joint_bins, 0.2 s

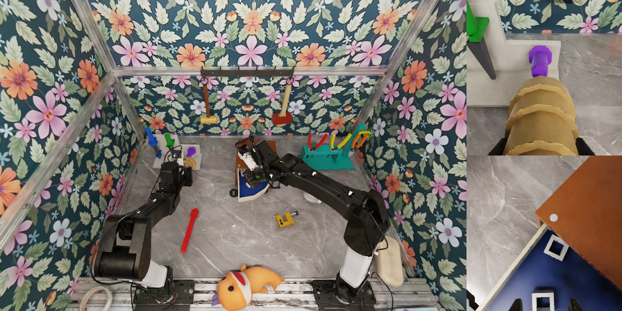R joints 41 106 92 -41 2 3, 369 7 173, 45 35 -82, 62 -79 0, 33. L joints -3 86 40 19 0 -2, 430 281 134, 88 -4 -47, -4 -100 1, 49. Camera -119 66 889, 64 1 -77, 0 -100 -1

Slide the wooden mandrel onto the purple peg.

128 128 128 128 128 128 90 128 134 131 133 128 128 19
